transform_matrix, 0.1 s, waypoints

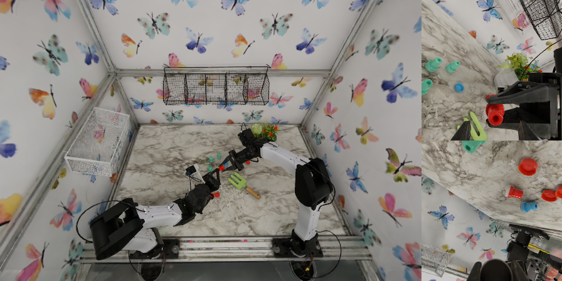R 315 6 148, -15 80 -59, -76 -47 -44, 25. L 271 52 172, 91 -38 -18, -10 -61 79, 46. Camera -128 75 887, 64 -1 -77, -1 -100 1
right matrix: 0.629 -0.762 -0.153 0.315 -0.380 -0.472 0.795 0.006 -0.679 -0.442 -0.586 0.148; gripper: 0.025
left matrix: 0.411 -0.096 0.907 0.271 0.695 -0.611 -0.379 0.052 0.590 0.786 -0.184 0.172; gripper: 0.046

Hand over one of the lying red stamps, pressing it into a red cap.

right matrix: 0.632 -0.760 -0.151 0.316 -0.377 -0.473 0.797 0.007 -0.677 -0.447 -0.585 0.148; gripper: 0.014
left matrix: 0.417 -0.091 0.904 0.289 0.688 -0.618 -0.380 0.028 0.594 0.781 -0.195 0.160
